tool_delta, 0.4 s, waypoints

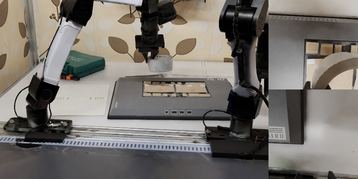R 401 437 1078, 1 100 -1, 100 -1 3, 29. L 55 392 1302, 2 93 37, 100 -3 3, 14. Camera 534, 0 37 93, 100 0 0

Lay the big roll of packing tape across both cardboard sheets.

R500500500500500500501 L483543514498505506486
